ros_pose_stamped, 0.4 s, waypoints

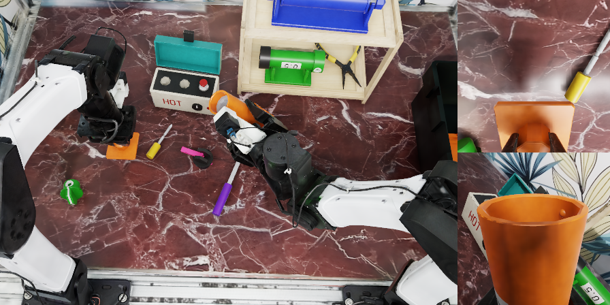R 333 -1 143, 87 44 -22, 49 -67 56, 46. L 300 246 81, 0 -5 -100, -3 -100 5, 26. Camera -49 19 822, 41 0 -91, 2 -100 1
right_pose: {position: {x: 0.3333, y: -0.0009, z: 0.1432}, orientation: {x: 0.669, y: 0.405, z: 0.622, w: 0.045}}
right_gripper: {position: 0.0458}
left_pose: {position: {x: 0.3004, y: 0.2456, z: 0.0805}, orientation: {x: 1.000, y: -0.015, z: 0.000, w: 0.024}}
left_gripper: {position: 0.0255}

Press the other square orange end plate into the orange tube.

right_pose: {position: {x: 0.3341, y: -0.0035, z: 0.1415}, orientation: {x: 0.672, y: 0.403, z: 0.619, w: 0.052}}
right_gripper: {position: 0.0002}
left_pose: {position: {x: 0.2972, y: 0.1656, z: 0.1542}, orientation: {x: 0.980, y: 0.115, z: 0.003, w: 0.160}}
left_gripper: {position: 0.0000}
